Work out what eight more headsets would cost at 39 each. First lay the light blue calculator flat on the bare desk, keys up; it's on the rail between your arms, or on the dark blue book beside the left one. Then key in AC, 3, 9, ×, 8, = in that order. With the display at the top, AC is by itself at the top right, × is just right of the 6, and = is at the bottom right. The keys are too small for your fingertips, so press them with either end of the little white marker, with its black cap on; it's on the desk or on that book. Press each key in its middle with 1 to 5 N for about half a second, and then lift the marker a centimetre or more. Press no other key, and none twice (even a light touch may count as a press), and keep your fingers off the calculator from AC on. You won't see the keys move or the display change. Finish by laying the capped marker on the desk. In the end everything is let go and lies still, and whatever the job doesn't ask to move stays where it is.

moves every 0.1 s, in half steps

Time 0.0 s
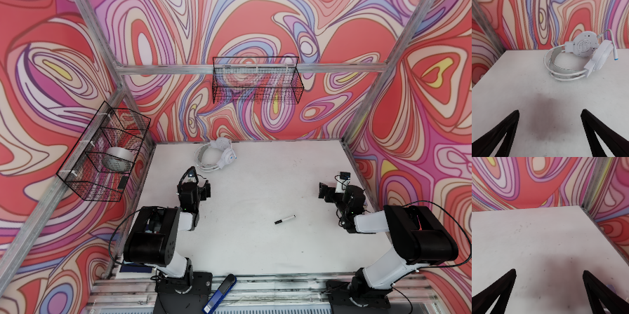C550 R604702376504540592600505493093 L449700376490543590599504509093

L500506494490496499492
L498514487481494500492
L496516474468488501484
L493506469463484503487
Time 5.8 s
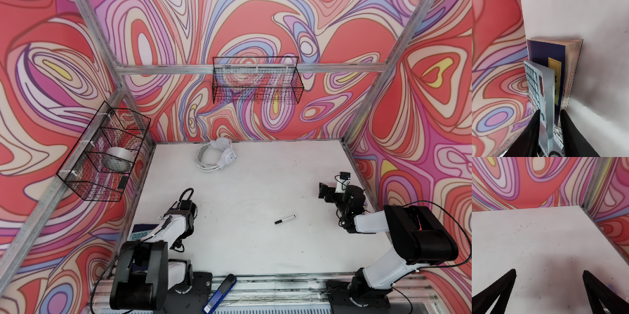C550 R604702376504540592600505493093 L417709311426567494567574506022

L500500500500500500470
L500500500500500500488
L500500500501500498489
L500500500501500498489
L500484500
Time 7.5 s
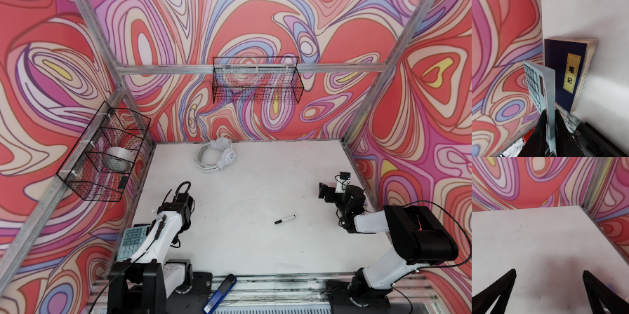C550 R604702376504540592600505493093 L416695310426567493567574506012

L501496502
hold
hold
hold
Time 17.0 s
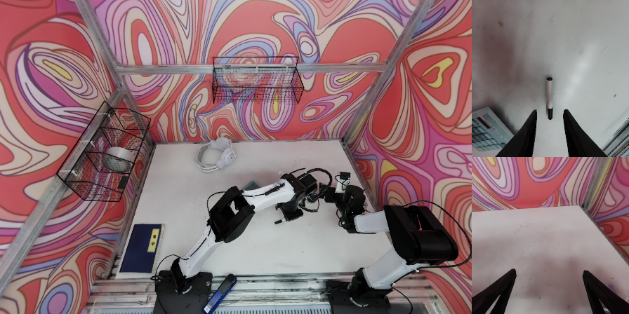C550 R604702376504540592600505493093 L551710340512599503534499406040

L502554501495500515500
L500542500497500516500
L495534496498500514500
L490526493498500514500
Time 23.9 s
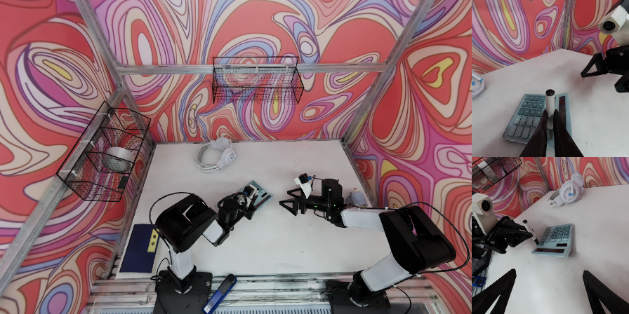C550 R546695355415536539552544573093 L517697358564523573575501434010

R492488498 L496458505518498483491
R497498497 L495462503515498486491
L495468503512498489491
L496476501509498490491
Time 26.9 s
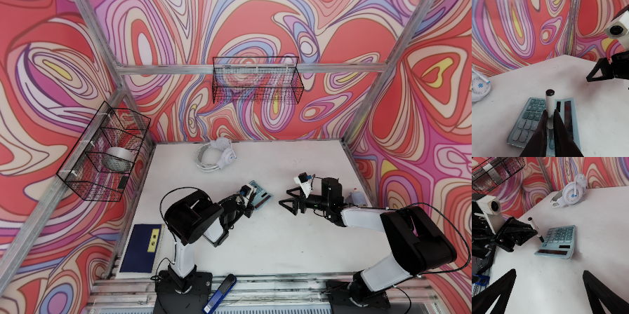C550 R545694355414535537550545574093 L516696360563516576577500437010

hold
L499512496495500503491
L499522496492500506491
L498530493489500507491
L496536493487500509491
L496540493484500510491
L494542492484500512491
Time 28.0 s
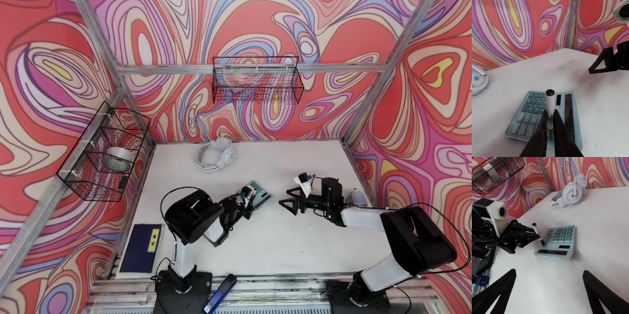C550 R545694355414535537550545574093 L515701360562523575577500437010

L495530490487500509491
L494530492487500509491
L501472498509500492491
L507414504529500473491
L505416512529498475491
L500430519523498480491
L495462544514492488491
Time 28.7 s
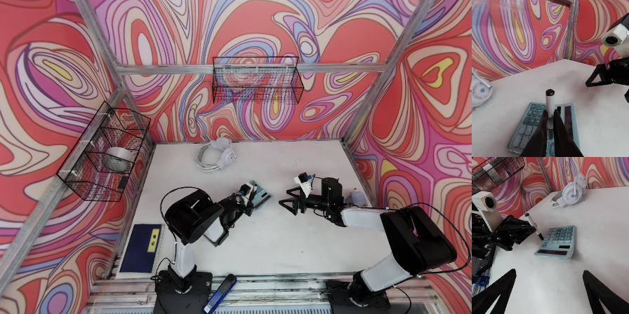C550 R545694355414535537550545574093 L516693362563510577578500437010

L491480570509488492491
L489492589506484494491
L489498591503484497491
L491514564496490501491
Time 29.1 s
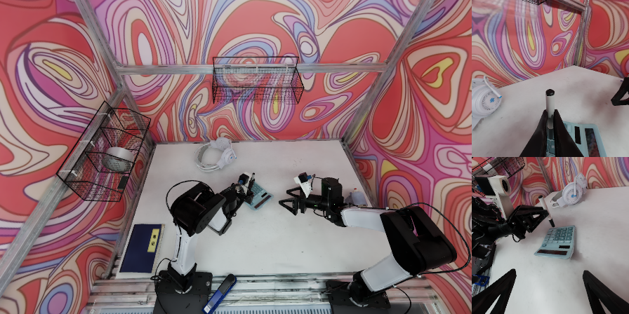C550 R545694355414535537550545574093 L515690376556504583583500444010

L491528541490494505491
L493548515483496509491
L498560501478500512491
L499548498483500509491
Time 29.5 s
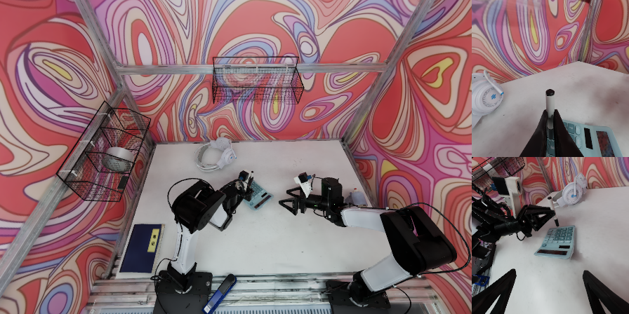C550 R545694355414535537550545574093 L514695379554511583584500446010

L499530498488500507491
L500518500493500504491
L500512500
L500506500
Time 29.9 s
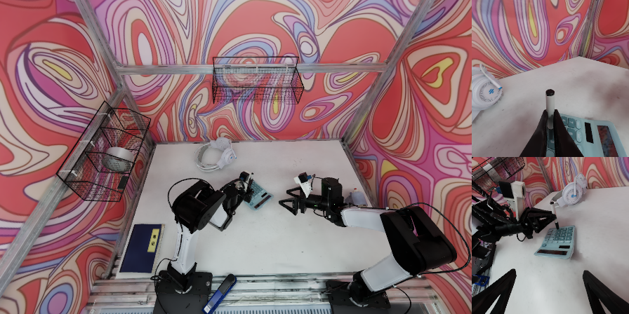C550 R545694355414535537550545574093 L513698379554515583584500446010

hold
hold
hold
hold
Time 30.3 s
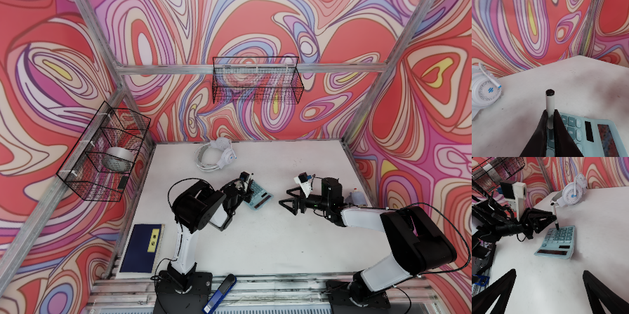C550 R545694355414535537550545574093 L513699379554517583584500446010

hold
hold
L500506500496500501491
L501516498493500502491
L499522498491500503491
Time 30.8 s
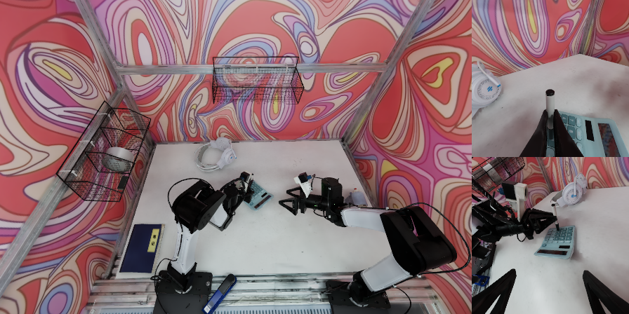C550 R545694355414535537550545574093 L513700379553518582584500446010

L499524496490500505491
L497526495490500505491
L497526495490500505491
L497526495490500505491
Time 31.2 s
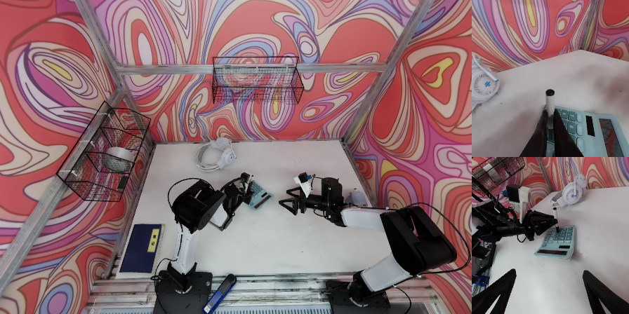C550 R545694355414535537550545574093 L513702378553522582584500446010

L498528493489500507491
L496528493489500507491
L496528493489500507491
L496528493490500505491
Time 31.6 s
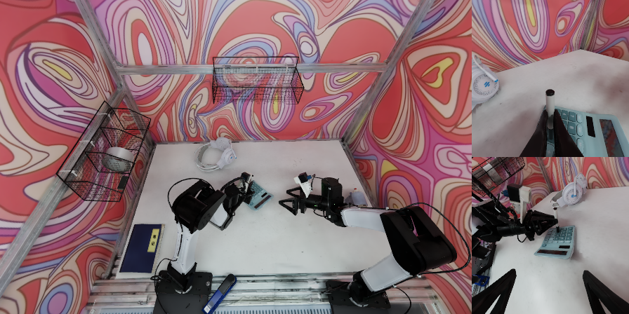C550 R545694355414535537550545574093 L513702379553523582584500446010

L496528493490500505491
L501470498511500491491
L505410506534500477491
L508412500534502477491
L510424495529502482491
L523450474518508489491
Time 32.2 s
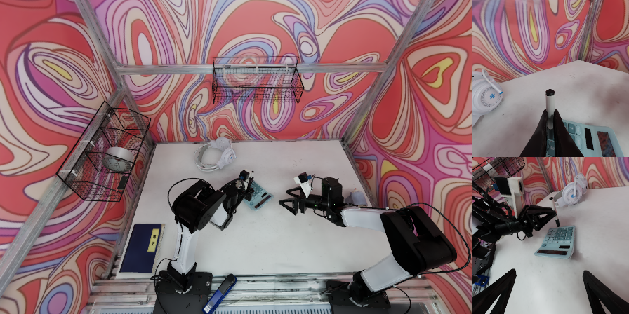C550 R545694355414535537550545574093 L514695380554511583584500445010

L536466457511512493491
L535480454506512495491
L524488463501508498491
L505500478496504501491
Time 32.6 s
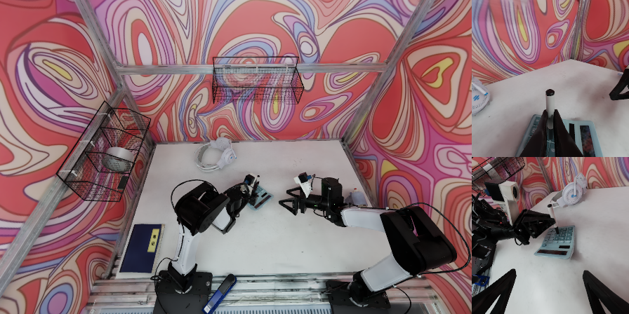C550 R545694355414535537550545574093 L520696374559512579580500440010

L496512486492500506491
L493510489493500504491
L494500492
L496490493
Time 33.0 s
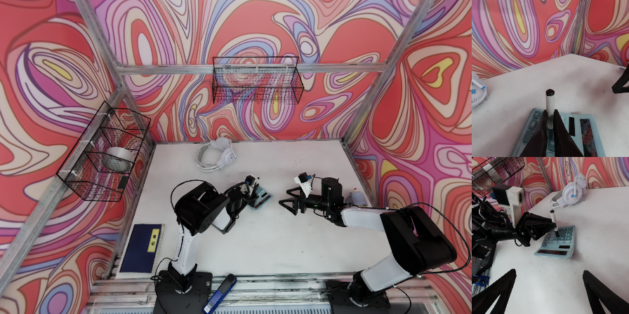C550 R545694355414535537550545574093 L520699374559518579580500440010

L496484493
L496480493
L495480494
L497480495
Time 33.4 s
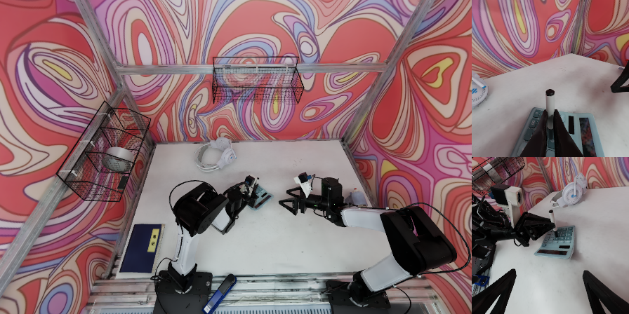C550 R545694355414535537550545574093 L519699373559518579580500440010

L499486498
L501492498
L501494498
L502494501
L502494501
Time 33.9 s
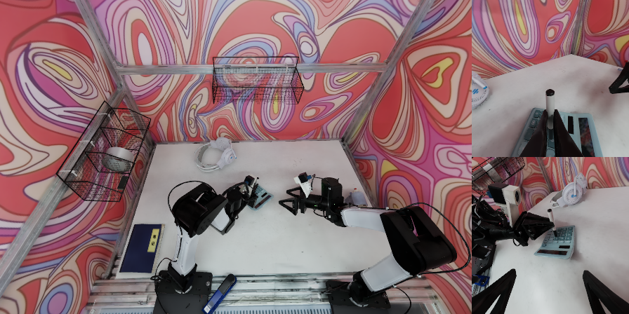C550 R545694355414535537550545574093 L519698373559517579580500440010

L502494501
L502494501
hold
hold
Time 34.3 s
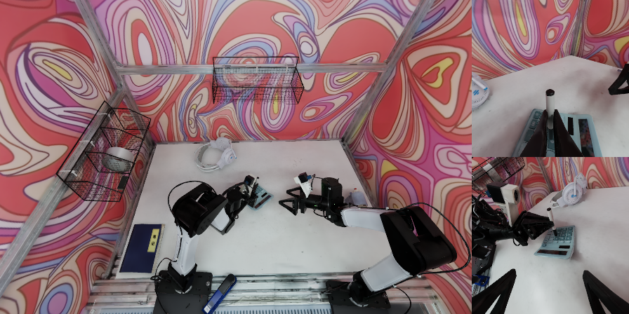C550 R545694355414535537550545574093 L519697373559516579580500440010

hold
L501510498497500503491
L499520496494500506491
L497526495491500508491
L495534494488500511491
L495540494486500510491
L494542494486500512491
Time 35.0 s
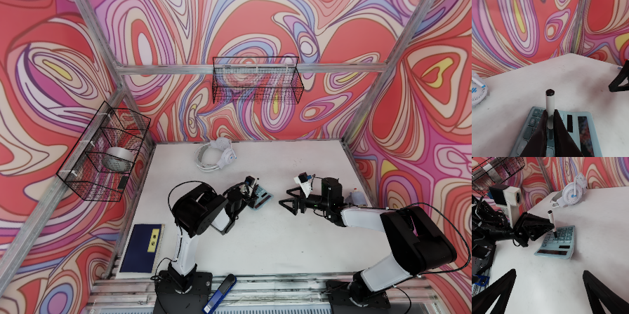C550 R545694355414535537550545574093 L519699372559519578580500440010

L494542494484500512491
L492546491483500514491
L494538494486500510491
L494532494489500509491
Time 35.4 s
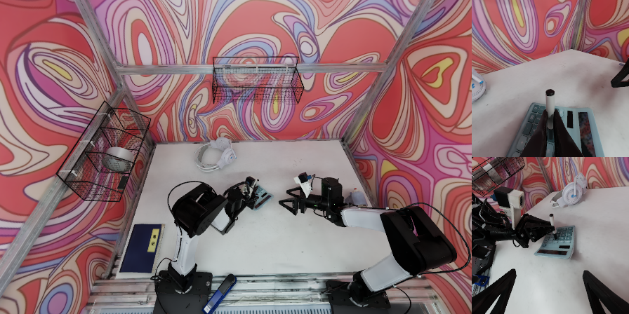C550 R545694355414535537550545574093 L519701372559523578580500440010

L494532494489500509491
L493532496489500509491
L499472502511498493491
L503414509532498476491
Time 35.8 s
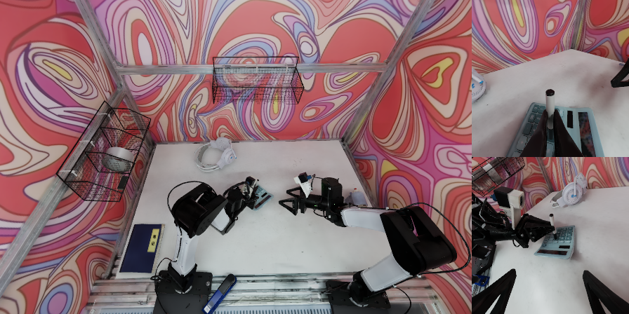C550 R545694355414535537550545574093 L519700372559521578580500440010

L500416508532498476491
L495430509527498481491
L472464504516494490491
L451484504507490496491
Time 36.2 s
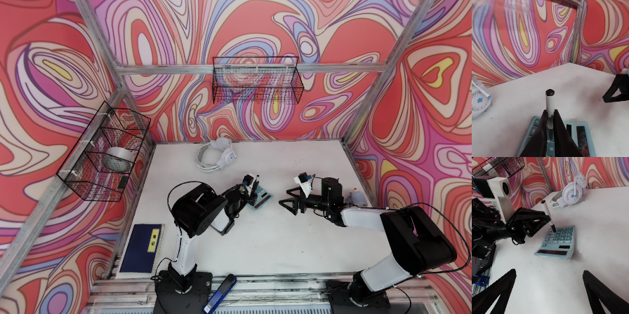C550 R545694355414535537550545574093 L518693372560509580580500440010

L453500502502492501491
L465504506499492502491
L482516503494496505491
L490532499489498509491
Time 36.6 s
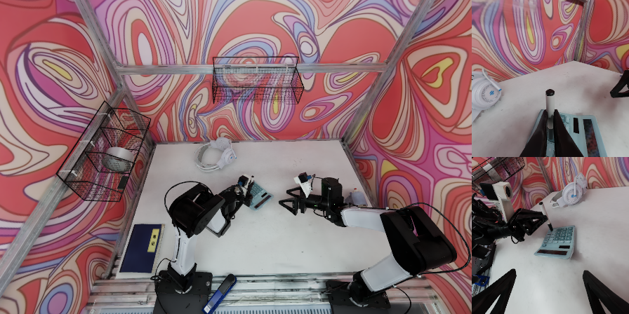C550 R545694355414535537550545574093 L514694372557511582582500443010

L492530500489498509491
L491524501491498508491
L493514502494498505491
L493510502
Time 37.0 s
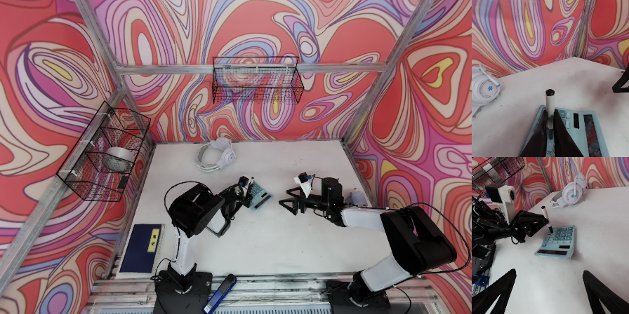C550 R545694355414535537550545574093 L513696372556515581582500443010

L493508502
L493506502
L493506502
L495504503
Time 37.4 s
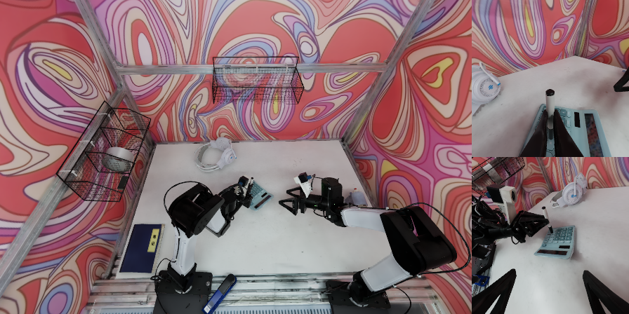C550 R545694355414535537550545574093 L513697372556516581582500443010

L498502501
hold
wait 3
L498510499497500503491
L497520497492500506491
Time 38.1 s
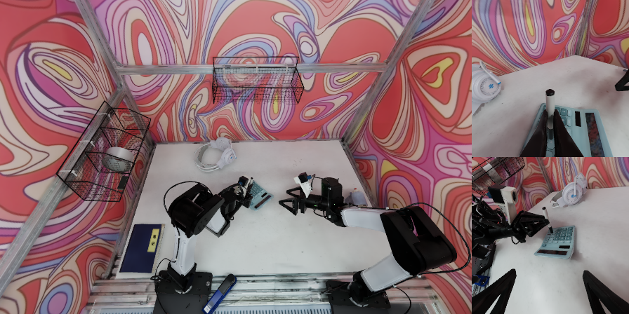C550 R545694355414535537550545574093 L512698372556517581583500444010

L495528496489500507491
L495530496489500507491
L495530496489500507491
L497530495489500507491
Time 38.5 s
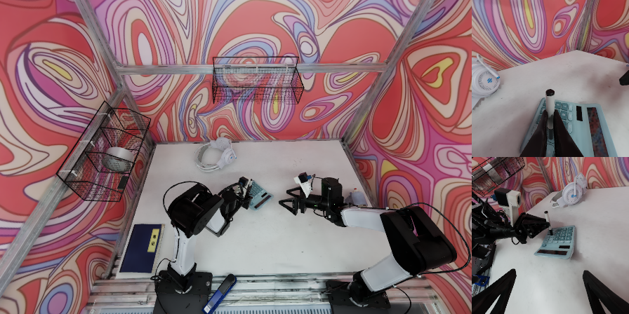C550 R545694355414535537550545574093 L512701372555522581583500444010

L495530494489502507491
L496532493489502509491
L496530493489500507491
L498530493489500507491
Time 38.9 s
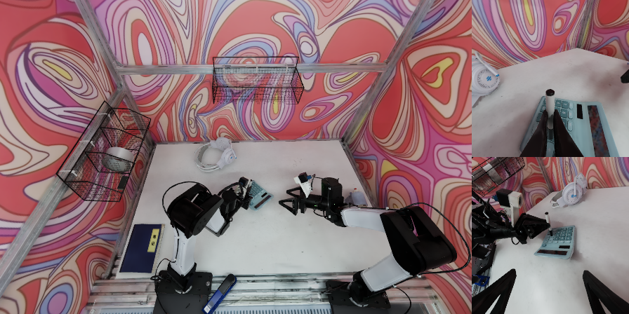C550 R545694355414535537550545574093 L511702372555524580583499444010

L498530493489500507491
L498530493489502507491
L504470501513502491491
L508412509536500478491
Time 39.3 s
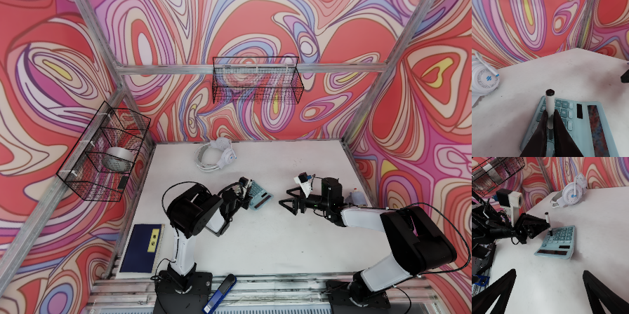C550 R545694355414535537550545574093 L511701372555523581583499444010

L512414510534502477491
L515426511529502482491
L532454512518504489491
L549466517513506491491
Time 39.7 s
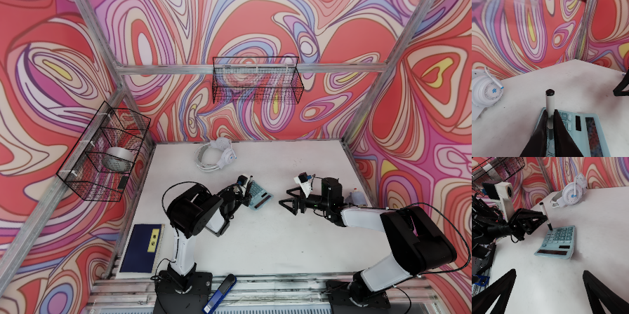C550 R545694355414535537550545574093 L513693373556511582582500443010

L562468523513508491491
L569482521508510494491
L552514516498508501491
L536532511492504506491
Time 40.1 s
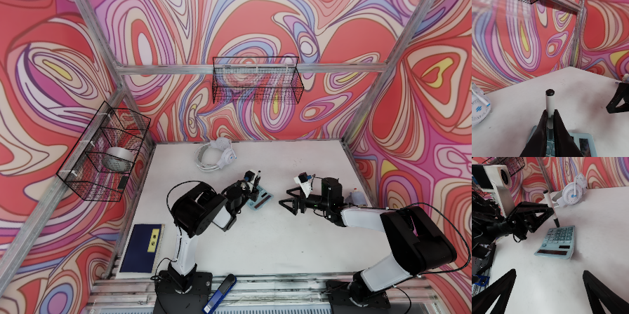C550 R545694355414535537550545574093 L521689376560506580580500440010

L519548506486502510491
L514560502483502514491
L510548501486502510491
L511534504492502506491
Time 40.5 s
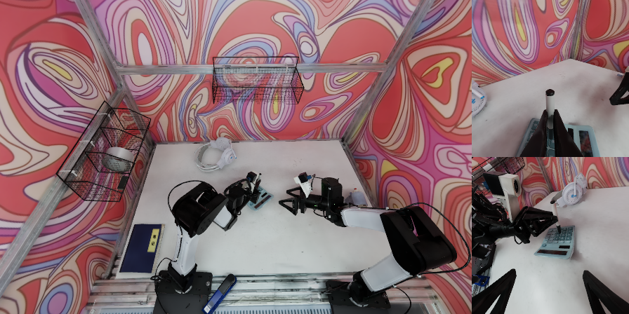C550 R545694355414535537550545574093 L522695376560515579580500439010

L511520504
L511512505
L511510505
L511508505
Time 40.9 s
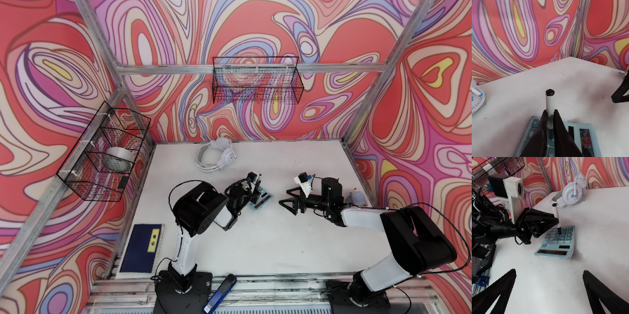C550 R545694355414535537550545574093 L522696376560516579580500439010

L510506503
L508500500
L506494500
L504492501
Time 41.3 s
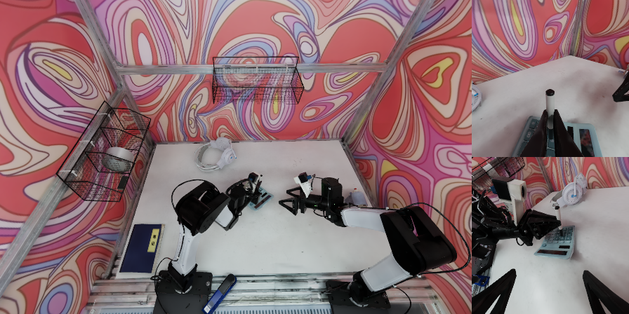C550 R545694355414535537550545574093 L523698376560517578579500439010

L501494502
L499494502
L500496500
hold
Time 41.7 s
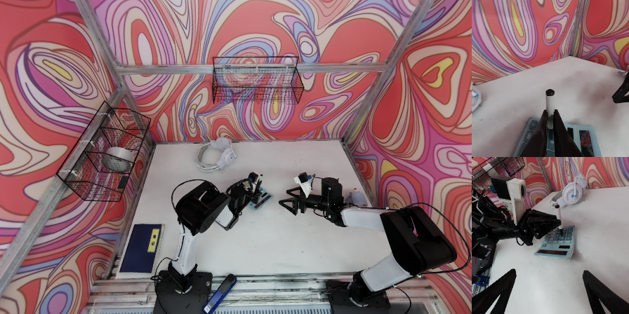C550 R545694355414535537550545574093 L523697376560516578579500439010

hold
hold
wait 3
L499514498494500505491
L497524497491500508491
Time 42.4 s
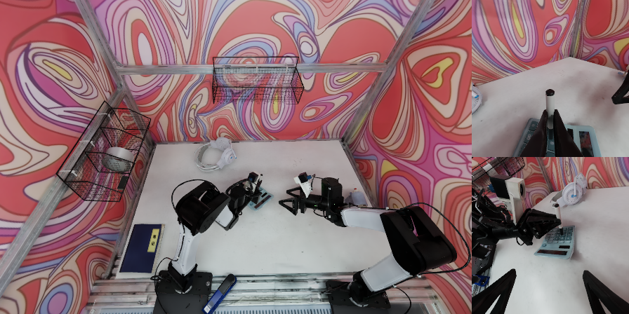C550 R545694355414535537550545574093 L523697376560516578579500439010

L495532494489500509491
L495538494486500512491
L496542493484500512491
L494544492484500512491
